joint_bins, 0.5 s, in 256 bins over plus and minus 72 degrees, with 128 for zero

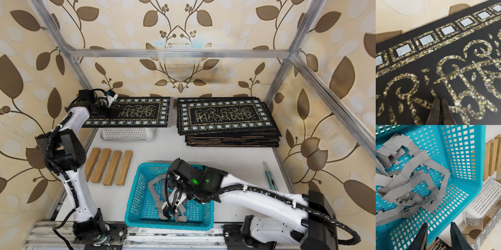R joints 63 76 57 -36 0 -90, 153 3 162, 25 51 -82, 37 74 57, 27. L joints 14 129 114 -36 30 31, 578 358 155, 64 -37 -67, -49 -87 1, 0. Camera -56 -58 798, 64 1 -77, 1 -100 -1

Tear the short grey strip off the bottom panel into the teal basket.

119 138 141 136 138 131 76 128 128 128 128 128 128 0
